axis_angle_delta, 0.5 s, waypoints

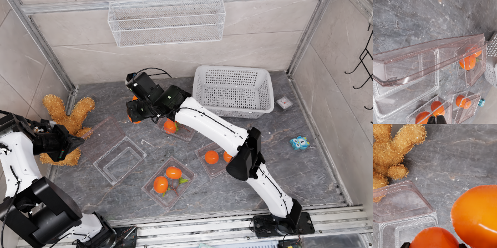R 371 183 250, 46 56 -69, 53 -80 -29, 40. L 284 370 215, 46 -49 -74, 51 -54 67, 0. Camera -126 24 889, 55 -2 -83, -7 -100 -2

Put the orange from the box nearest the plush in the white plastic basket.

right position: 12.5 -17.5 2.6; rotation: 0.07 -0.01 -1.00 27.0; gripper: 3.5
left rotation: 0.70 -0.70 -0.12 0.1
